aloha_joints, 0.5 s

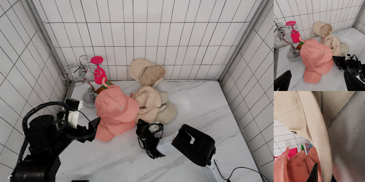R joints 53 126 56 44 38 109, 378 39 42, 91 21 -35, -35 -4 -94, 12. L joints 0 41 71 -53 20 8, 215 246 384, 86 -35 -38, -38 -93 0, 91. Camera -96 61 903, 64 0 -77, -1 -100 0
[-0.002, 0.710, 1.238, -0.933, 0.347, 0.140, 0.99, 0.933, 2.200, 0.979, 0.768, 0.655, 1.899, 0.12]

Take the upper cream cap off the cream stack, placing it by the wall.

[-0.002, 0.710, 1.238, -0.933, 0.347, 0.140, 0.98, 0.917, 2.177, 0.914, 0.776, 0.639, 1.894, 0.09]
